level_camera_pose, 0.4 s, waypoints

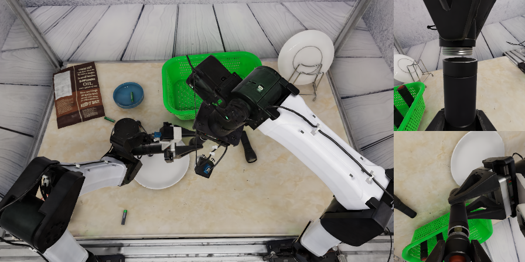R 22 530 291, -27 93 24, -91 -33 26, 26. L -4 608 311, 100 0 6, 6 25 -97, 27. Camera 800, -1 87 49, 100 1 0
R506633323473593524409467526026 L499652328600500506506525403027

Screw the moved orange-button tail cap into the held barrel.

R504637323477595520418469548000 L499652328600499506506526404000
